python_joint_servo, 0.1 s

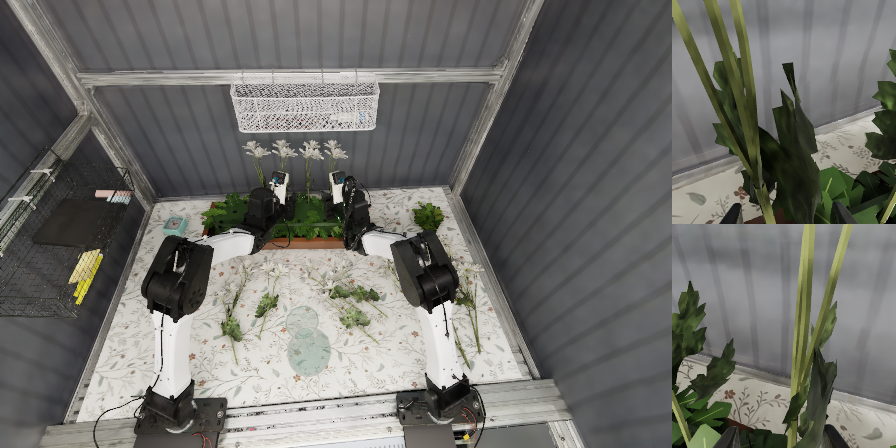R joints 23 126 81 35 0 2, 578 -52 166, 90 39 -18, 39 -92 -4, 40. L joints -22 124 82 27 -2 -1, 580 77 155, 90 -33 -28, -35 -94 0, 42. Camera -123 -39 880, 63 -3 -78, -3 -100 2
right.servo_j([0.397, 2.196, 1.421, 0.602, -0.001, 0.035])
right.gripper.move(0.040)
left.servo_j([-0.386, 2.163, 1.426, 0.463, -0.030, -0.009])
left.gripper.move(0.042)

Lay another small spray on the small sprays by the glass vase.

right.servo_j([0.400, 2.201, 1.424, 0.586, 0.007, 0.037])
left.servo_j([-0.383, 2.173, 1.450, 0.448, -0.030, -0.027])
